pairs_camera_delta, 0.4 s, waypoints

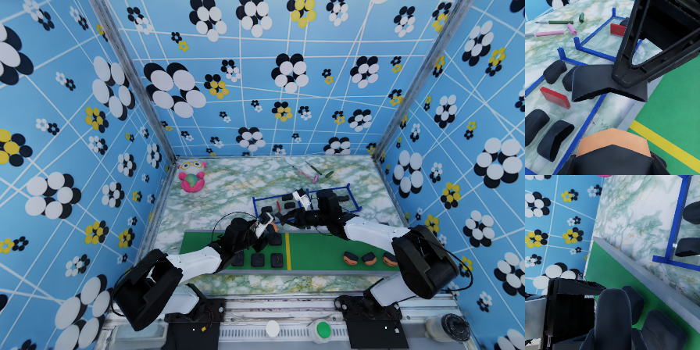R 86 173 828, -91 14 39, 42 35 84, 24. L 28 214 836, 75 -14 65, 58 62 -53, 52. Camera 893, -1 -63 -77

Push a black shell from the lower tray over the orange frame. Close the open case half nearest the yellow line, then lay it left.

R: position x=-2 y=-2 z=+1 rotation rx=-2.1 ry=-0.3 rz=+0.7 grip=-12 | L: position x=+6 y=-11 z=-1 rotation rx=+0.5 ry=+0.7 rz=+0.1 grip=-14
